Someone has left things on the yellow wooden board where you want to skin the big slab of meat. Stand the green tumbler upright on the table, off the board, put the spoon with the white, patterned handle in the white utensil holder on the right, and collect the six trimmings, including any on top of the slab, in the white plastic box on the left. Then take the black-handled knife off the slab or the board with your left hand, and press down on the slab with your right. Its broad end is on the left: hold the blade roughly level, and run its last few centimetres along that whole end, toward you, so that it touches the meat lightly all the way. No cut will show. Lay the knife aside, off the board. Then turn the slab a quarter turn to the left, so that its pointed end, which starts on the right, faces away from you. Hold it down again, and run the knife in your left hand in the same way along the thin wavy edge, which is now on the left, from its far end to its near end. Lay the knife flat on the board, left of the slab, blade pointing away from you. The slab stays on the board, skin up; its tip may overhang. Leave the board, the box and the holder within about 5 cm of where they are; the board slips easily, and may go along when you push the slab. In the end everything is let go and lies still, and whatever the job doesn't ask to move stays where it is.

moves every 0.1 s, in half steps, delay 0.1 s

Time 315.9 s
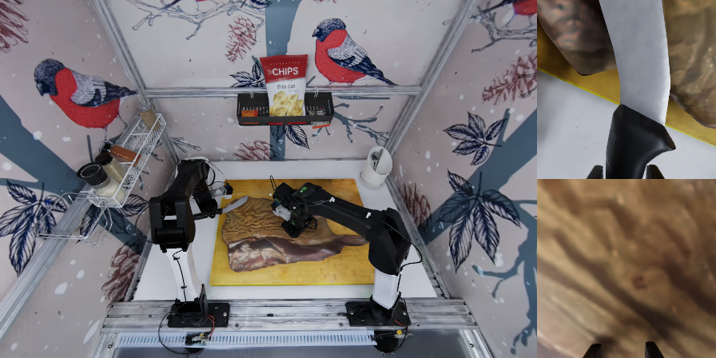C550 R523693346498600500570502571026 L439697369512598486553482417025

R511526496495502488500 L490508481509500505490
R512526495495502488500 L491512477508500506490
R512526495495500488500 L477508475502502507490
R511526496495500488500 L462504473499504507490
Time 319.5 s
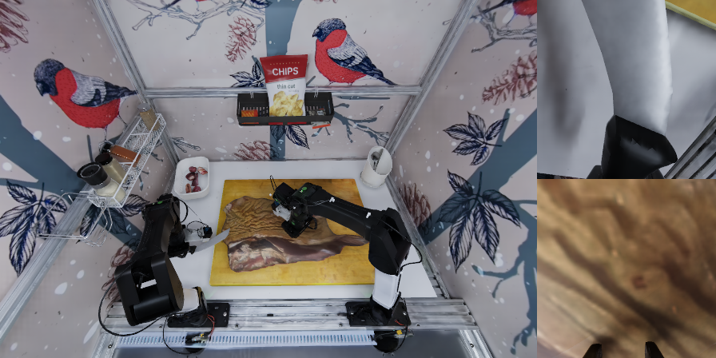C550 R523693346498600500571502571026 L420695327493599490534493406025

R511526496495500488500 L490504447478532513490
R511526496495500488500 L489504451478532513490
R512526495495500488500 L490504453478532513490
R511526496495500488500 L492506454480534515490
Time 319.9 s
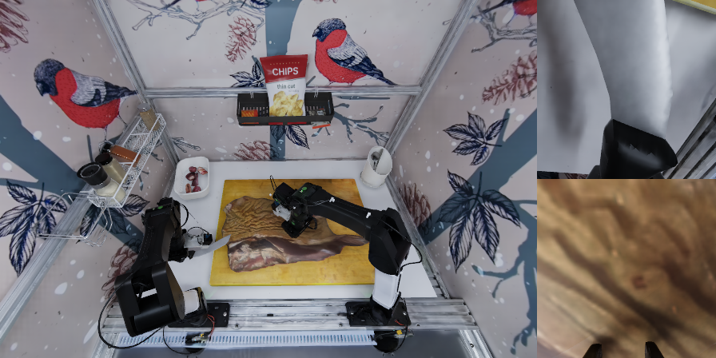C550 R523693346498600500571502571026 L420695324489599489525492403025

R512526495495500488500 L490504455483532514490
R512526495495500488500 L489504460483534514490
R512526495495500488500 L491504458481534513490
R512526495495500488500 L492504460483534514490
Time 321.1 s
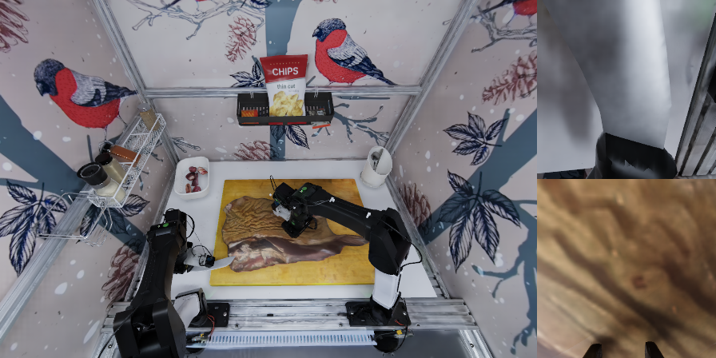C550 R523693346498600500571502571026 L420696316477597496493494400025

R511526496495500488500 L491510467481528513490
R512526495495500488500 L490510465478522513490
R512526495495500488500 L487508468477518512490
R512526495495500488500 L486506470478514513490
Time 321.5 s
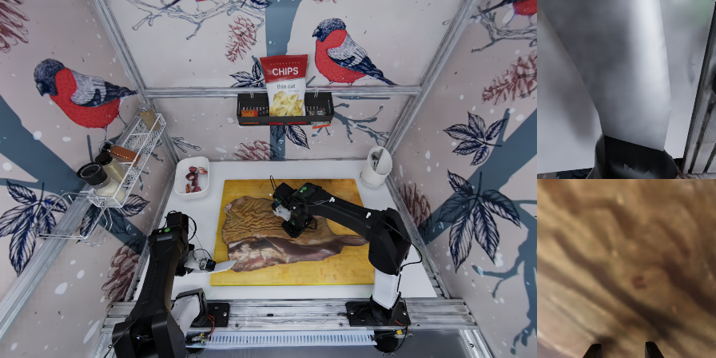C550 R523693346498600500571502571026 L421696315476597499486496401025

R512526495495500488500 L486506470480512512490
R512526495495500488500 L486506470480512512490
R511526496495500488500 L485504472480510512490
R512526495495500488500 L483502473483508511490
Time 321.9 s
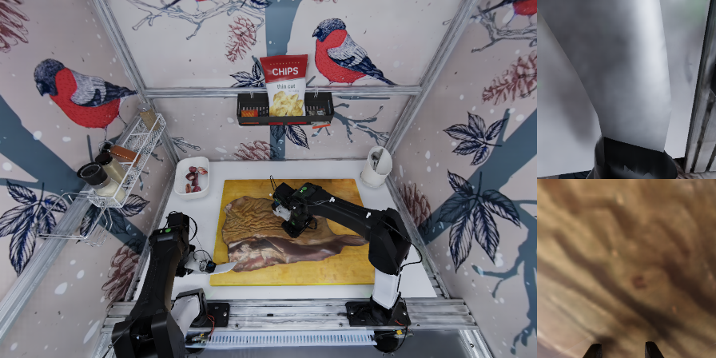C550 R523693346498600500571502571026 L421697314476597498483493402025

R512526495495500488500 L485500477485506511490
R512526495495500488500 L490496499499498507490
R512526495495500488500 L499492523514494499490
R511526496495500488500 L505494528517492496490
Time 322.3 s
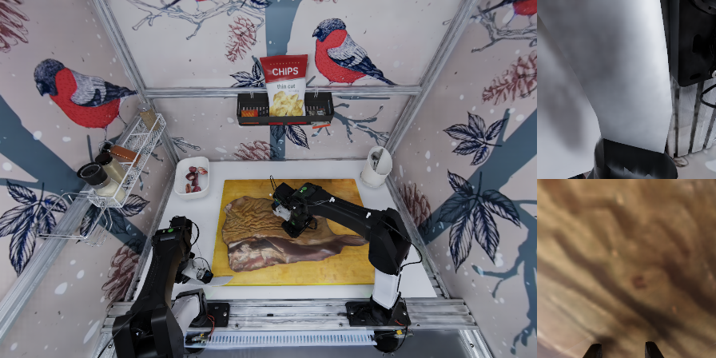C550 R523693346498600500571502571026 L418698308468594485478478405025

R511526496495500488500 L507494526518492494490
R512526495495500488500 L508494525515494494490
R512526495495500488500 L507496519512494495490
R512526495495500488500 L507500514508496496490
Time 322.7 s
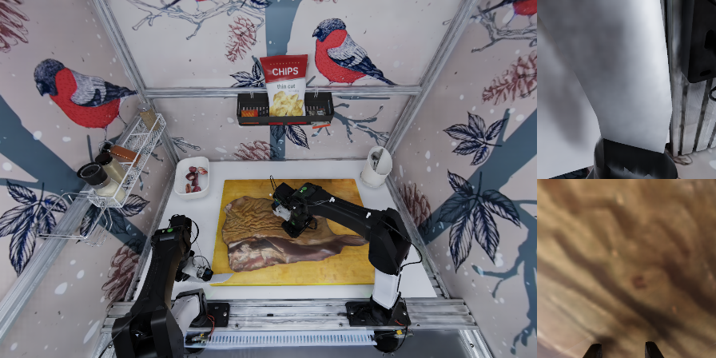C550 R523693346498600500571502571026 L419697310469594490479483404025

R512526495495500488500 L505502507505496497490
R512526495495500488500
R512526495495500488500
R525504482487500481500 L505480494497498497490
R539482470482500475500 L506460487493496496490
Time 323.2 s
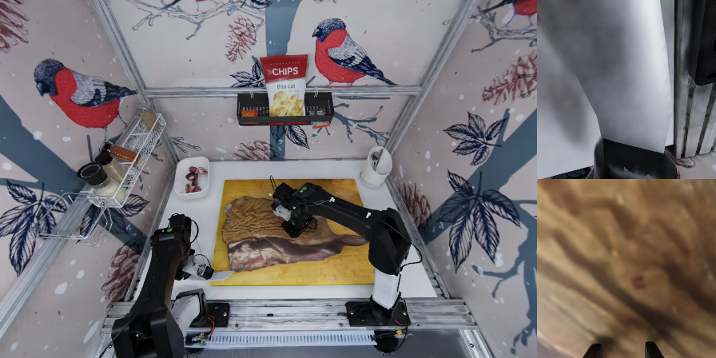C550 R523693346498600500571502571026 L419696311470595491480484403025

R537440471484500476500 L505442504497492497490
R535400474487500481500 L504438514498488499490
R522378487498504493500 L503462518500472497490
R516382493503506500500 L505486522507456495490
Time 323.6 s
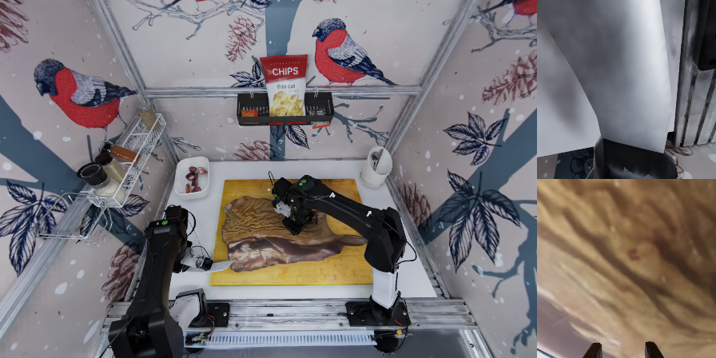C550 R524680346501600498571501570026 L419687316472596494487490401025

R525422492503524497505 L505512528511436493490
R531450495503540497505 L503524537512424492490
R546476492501562493513 L501532545512414492490
R555480491501578493510 L500534550512406495490
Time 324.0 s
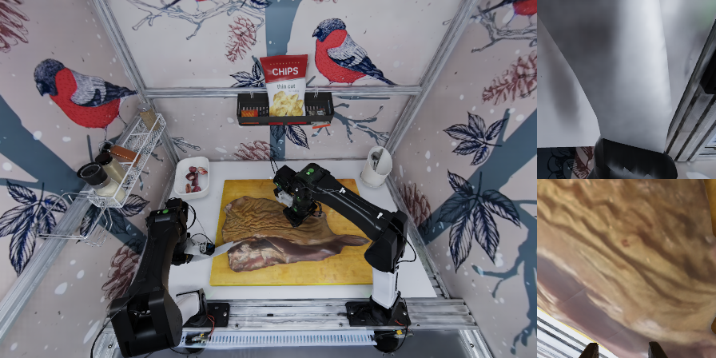C550 R525672346500600500580500560035 L420689321478597490520494402025

R572484492501590490516 L500534550511404496490
R582486493500598487511 L501534548509404495490
R583492494503600490515 L501534548509402495490
R580494494509600492509 L503534547508402496490
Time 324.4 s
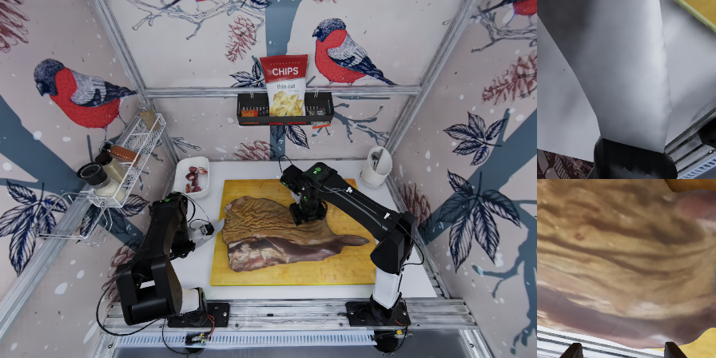C550 R533672346504600499598496519055 L421695329487598486562497422025

R576494493514598493512 L503534547507402495490
R571490497518598494508 L503536549505404497490
R572492498519596493511 L500538550503408497490
R575494498518598491507 L497538550503412497490
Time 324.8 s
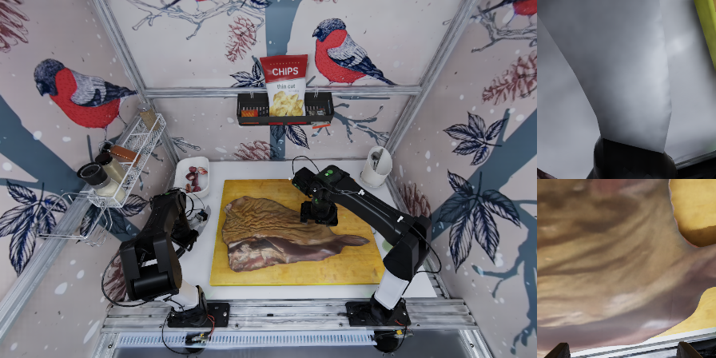C550 R543674345508600500596493473070 L421700337496599484591497459025

R578496498518598491511 L493546546504430498490
R575496498519598493508 L489550541504448501490
R577496499521596491509 L491558524502474501490
R577494499523596491505 L491566511499492502490
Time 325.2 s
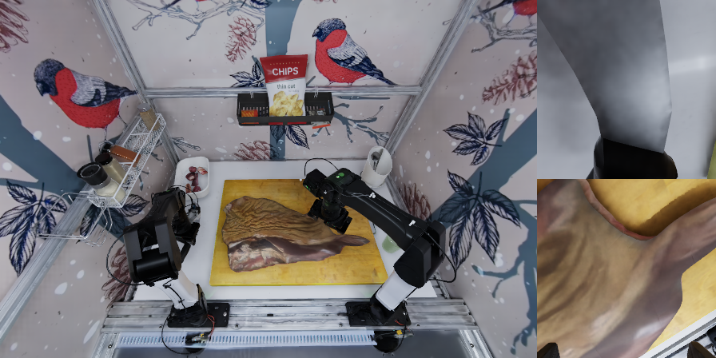C550 R552675345511599502577493436081 L420706343502599486599496485025

R579496499525594492500 L494558495
R581496497526594491500 L496552483493502499490
R576496493525586489500 L498540480491502498490
R572494492522580490500 L498536477488502498490
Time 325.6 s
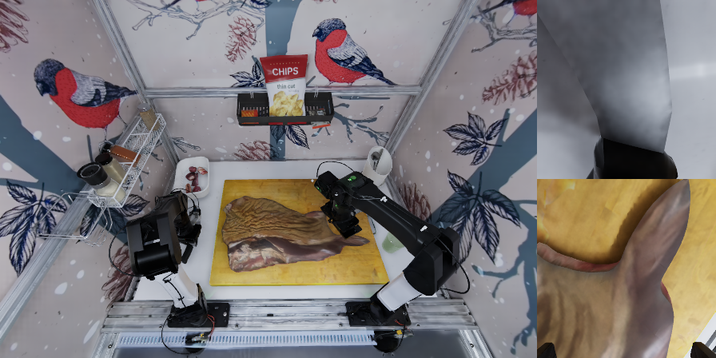C550 R563676345516599506535500406084 L420713344502599486599496488025

R560496491515560492500 L501530477490502499490
R552496488509542492500 L501522477490502499490
R536492488506524492500 L498518480493502499520
R525492489504512493500 L499518483493504499520
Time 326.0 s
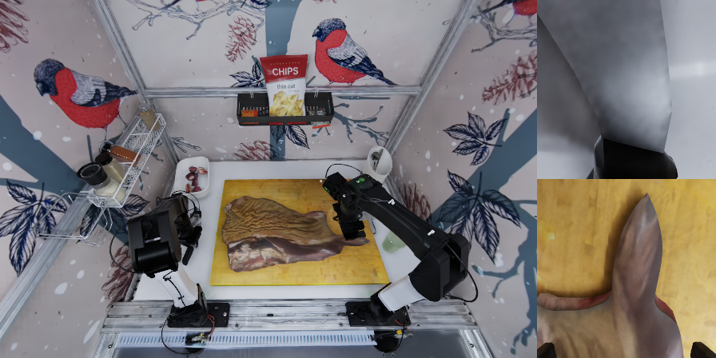C550 R569677345519598507511505401084 L420715344502599485599496488026

R521490491502506491500 L500518482493504499518
R521490491501504493500 L500518479491504498500
R519490490501502493500 L500516479490504499500
R519490490501502493500 L500516479490504499500
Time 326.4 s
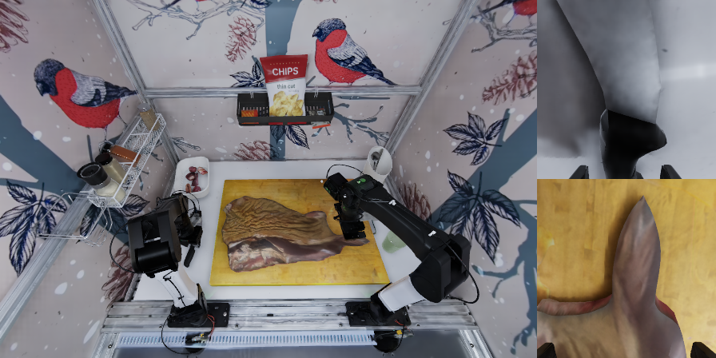C550 R569677345519598508509506401084 L420715344502599486599496488043

R516492490498502493500 L500516479490504499500
R513494490497502495500 L500514479490502499500
R509498492 L497508485494502500500
R505498497 L496502492
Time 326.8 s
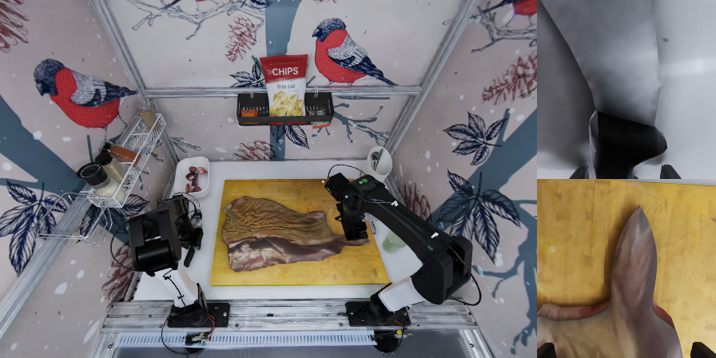C550 R571676344521597508508506401084 L420717342503598483599495488043

L495500496
hold
hold
hold
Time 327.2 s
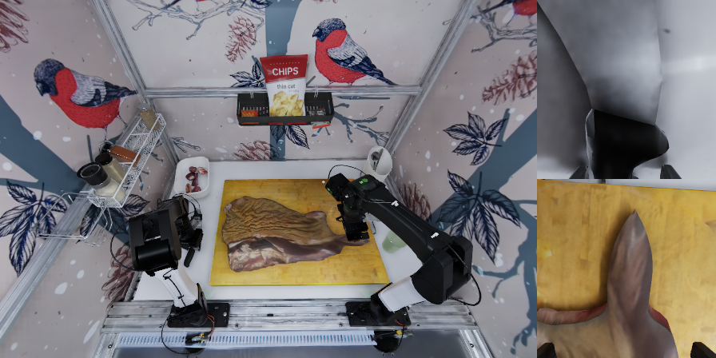C550 R572676344522597507508505400084 L420717342503598482599494488043

hold
hold
hold
hold
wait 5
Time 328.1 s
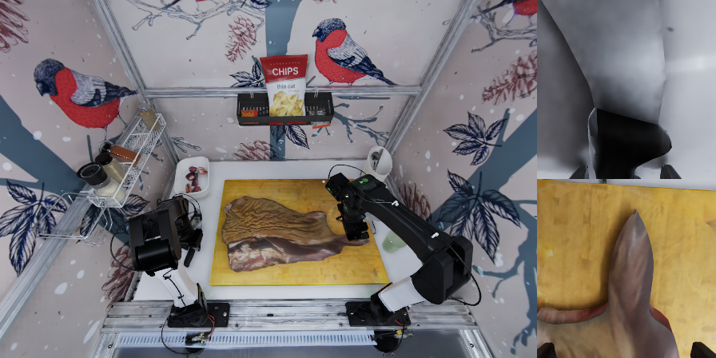C550 R572676344522597507508505400084 L420717341503598482599495488043

hold
L506474487493500496500
L510448472484500494500
L510410479487502494500
L508380491493502496500
L521382518502516494496
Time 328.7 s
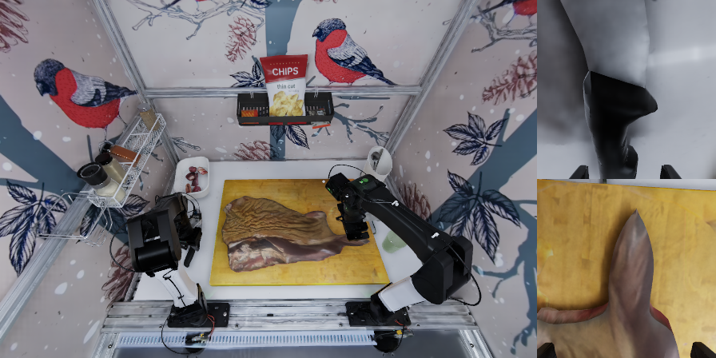C550 R572676344522597507508505400084 L420708341504597478599493488043

L536396535508528494500
R503518500 L569426564512552489486
R506534500498502499500 L597446590517570486488
R513558497494504498500 L616464608519580484484
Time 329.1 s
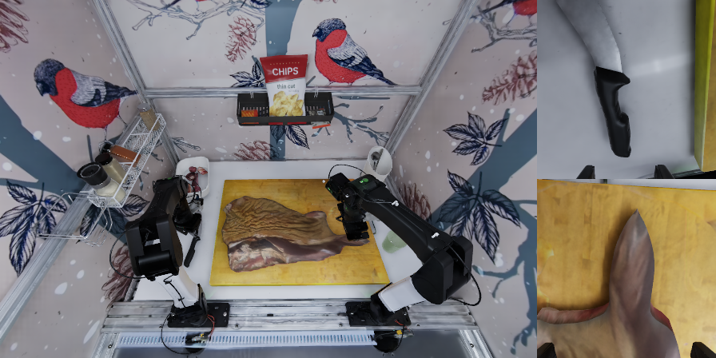C550 R572677344522597507507506400084 L427693352501599487594495467030

R517572496493506496500 L620480612518582481490
R518580500493506496500 L619490608518586481487
R516584503493506499500 L618492605518588481492
R512578505496504499500 L620496606521590481491
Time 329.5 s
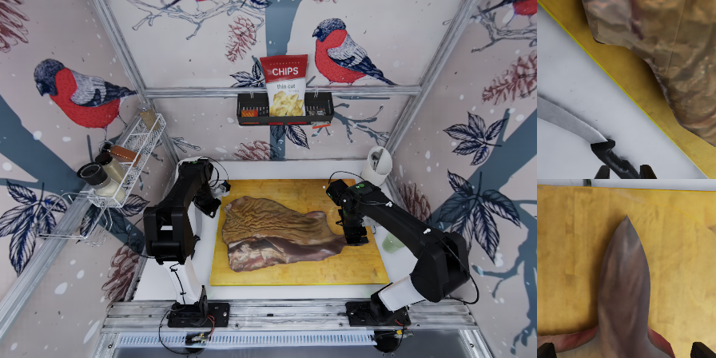C550 R575688343525597501503500400084 L445690370503600496571495430013

R510572503497504500500 L623500606521590481495
R507564504 L624508601520590480491
R507562504 L623512599518588481495
R507560501 L627522601520586483500
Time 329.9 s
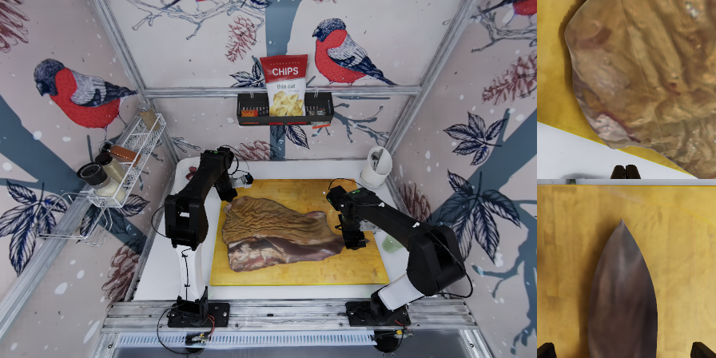C550 R578697344525597499500499400084 L462690388509599505534501406000

R506560500 L628530602521584481500
R506560500 L615538597523570482500
R507558501 L597542587524558484500
R506546500 L566556558517534489500
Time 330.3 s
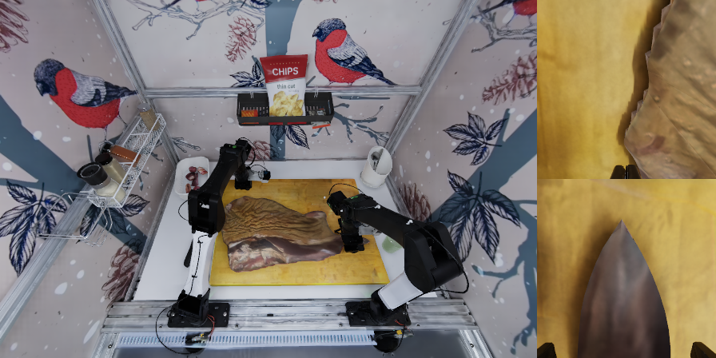C550 R579706344525597499500499400084 L478696404517598512499512401000

R503532500 L548564546515514489500
R500520497 L535566524508506491500
R500516494 L531566513503504490500
R503512490496498499460 L527554502501504493500
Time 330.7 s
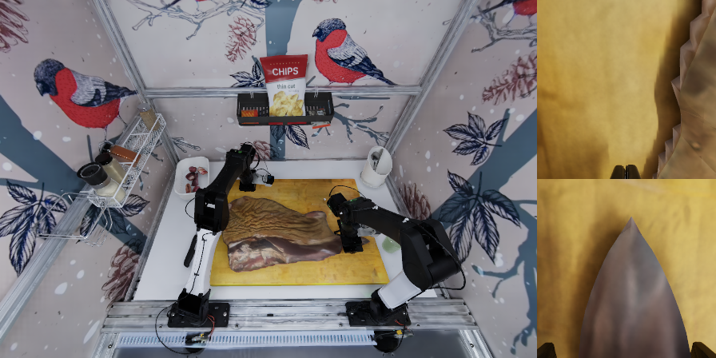C550 R579708345524597501500501400084 L480707407518598512494513401000

R503510487496498499460 L525548495498504493500
R501508496500498500466 L526530491499504492500
R493510499502504504478 L526516488502504491500
R493502505503502505479 L526512475491504495500
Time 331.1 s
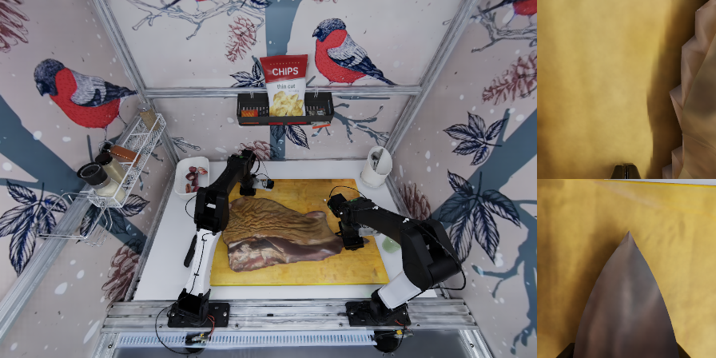C550 R580707344527596499505498400053 L480711406518598512494513401000

R498494512506500505480 L525512461479504498500
R503492521509496502481 L522510461477504496500
R508490531511492499490 L521512468481502495500
R514488543514488493490 L516512472485500493500
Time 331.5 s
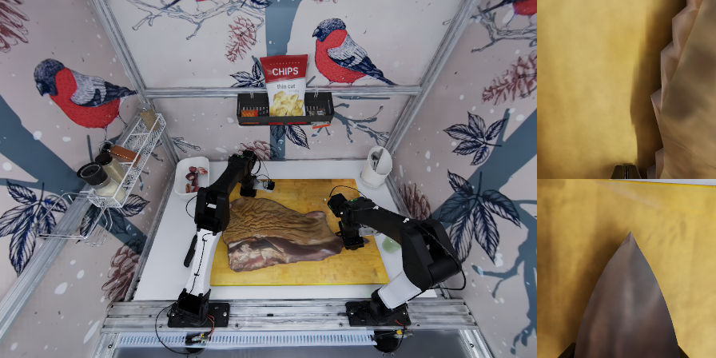C550 R580707344527596499505498400052 L480711403517598507493508401000

R519486552516482490490 L516510477488498493500
R524484565519478487490 L513510475485496493500
R529482574520474483490 L512510471482494493500
R530482585520472483490 L506510465478490492500
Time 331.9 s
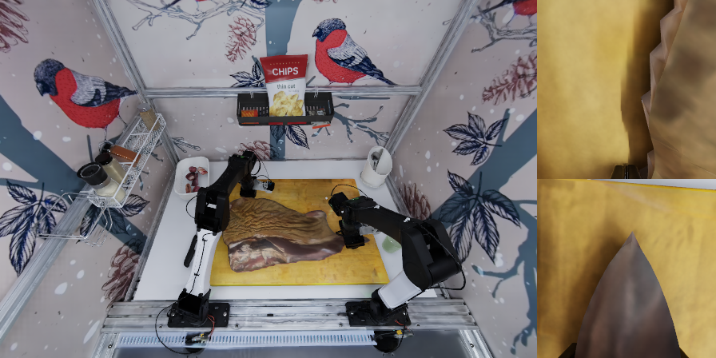C550 R581707346526597500509497400052 L480711402517598505494506400000

R530482595521470481490 L501510462474486491500
R529482603523470482490 L498508459472484490500
R526484606521470484490 L494508458469482490500
R524484609523470485490 L494510461469480490500
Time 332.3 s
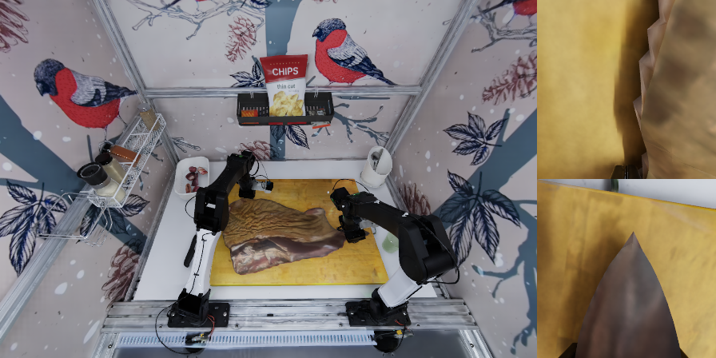C550 R583707353527596502517497402051 L478710399518598500499500400000

R519484610523470485490 L495510459469480490500
R517484611524472487490 L495512459471480491500
R515484612524472487490 L495512459471480491500
R513484612526472488490 L495512459471480491500
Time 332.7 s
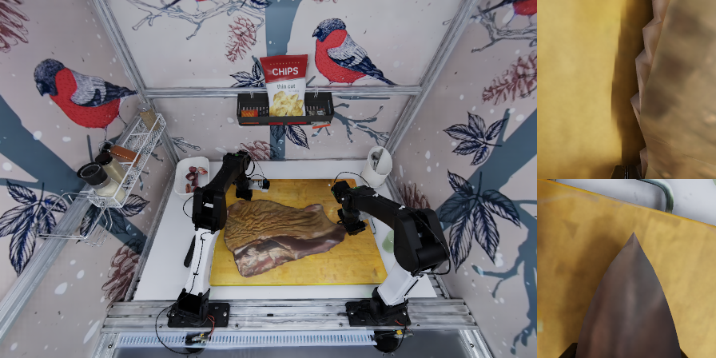C550 R584706361527596505527497404051 L475710397520598494508492401000

R511486614527472489490 L496512458471480491500
R510484616527472489490 L496512455471480491500
R507484619527472489490 L497512453468478491500
R505484619529472490490 L497512451467478493500
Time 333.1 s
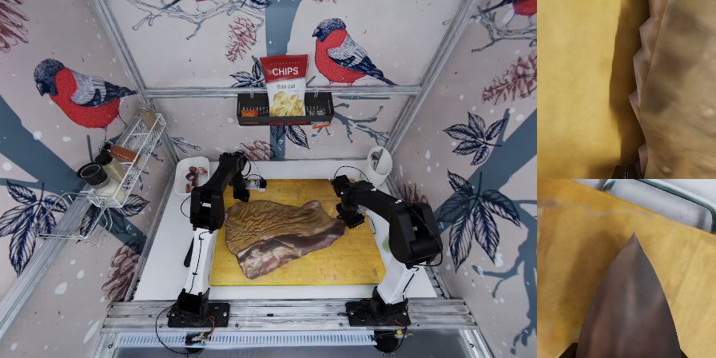C550 R584706368527596507534497406051 L473710395522597490515486402000

R502484619528474492490 L500508448464478493500
R500484618528474492490 L501510446464478493500
R499484619528474492490 L502510444462478492500
R496482617529474493490 L501510446465478492500
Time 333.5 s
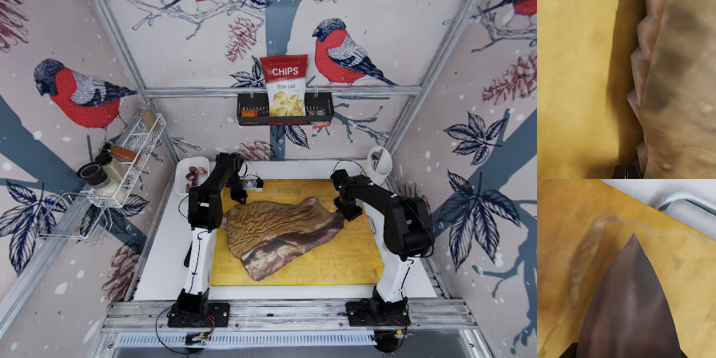C550 R584706377526596510545497411051 L470710392524596483525477406000

R493482617531476495490 L503512447465478492500
R492482616529476496490 L502512454470480493500
R488480613531478497490 L502508460474480494500
R489484590528484500490 L506506465480486493500
